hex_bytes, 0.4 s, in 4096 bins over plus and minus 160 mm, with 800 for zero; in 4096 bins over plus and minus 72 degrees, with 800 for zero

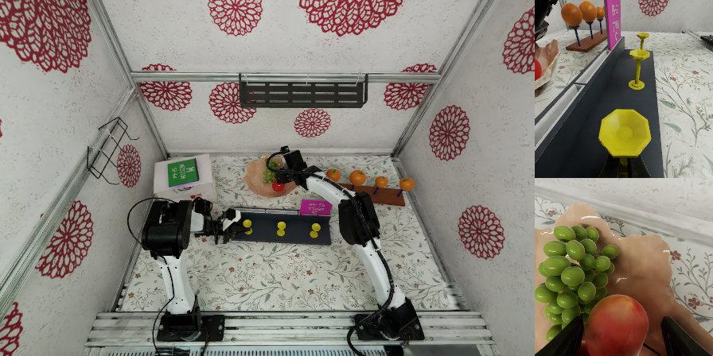R 81 834 708, -24 70 67, 94 0 34, 71. L -78 853 441, 96 24 12, 12 -1 -99, 6. Camera 894, 0 78 63, 100 0 0

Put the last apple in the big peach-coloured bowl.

77572050F88577A77239C7ED800806800800800FFF
